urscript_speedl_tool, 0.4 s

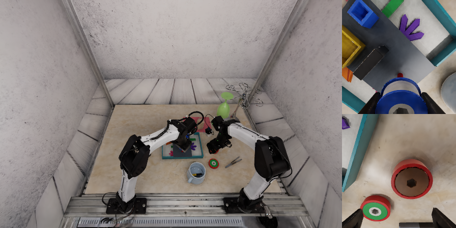R 283 817 441, -3 100 2, 86 2 51, 89. L 73 785 442, 15 98 16, 73 0 -69, 49. Camera 886, 0 74 67, 100 0 0

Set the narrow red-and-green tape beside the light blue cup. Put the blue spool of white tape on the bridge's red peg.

speedl(in_tool([0.019, 0.014, 0.000, 0.01, -0.05, 0.01]), a=5) # right
rq_move(14) # right
speedl(in_tool([0.000, 0.000, 0.000, 0.00, 0.00, 0.00]), a=5) # left
rq_move(237) # left
